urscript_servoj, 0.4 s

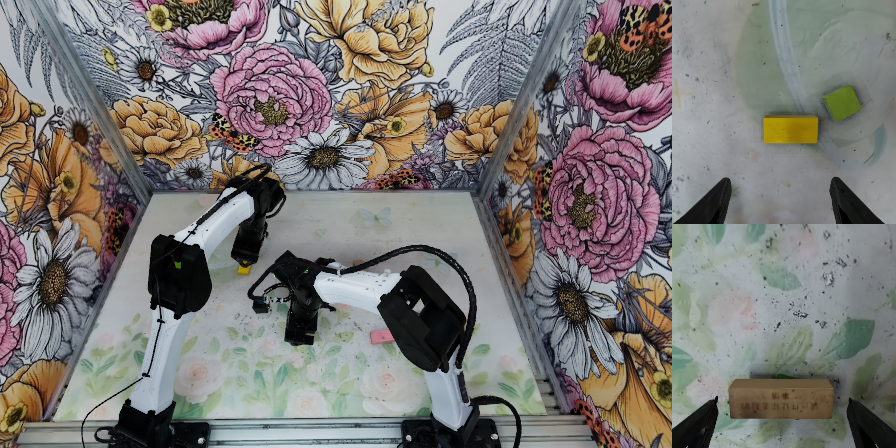R joints 50 114 79 -42 -10 -37, 246 31 46, 2 28 -96, 100 -4 1, 93. L joints -22 138 129 -85 -15 -107, 433 171 87, 3 27 -96, 99 -11 0, 72. Camera -139 -58 884, 65 -1 -76, -1 -100 0
servoj([0.8662, 1.9892, 1.3701, -0.7247, -0.1706, -0.6456]) # right
rq_move(1) # right
servoj([-0.3893, 2.4159, 2.2488, -1.4772, -0.2596, -1.8612]) # left
rq_move(57) # left

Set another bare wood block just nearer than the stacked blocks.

servoj([0.8673, 2.0094, 1.3505, -0.6904, -0.1695, -0.6354]) # right
rq_move(55) # left
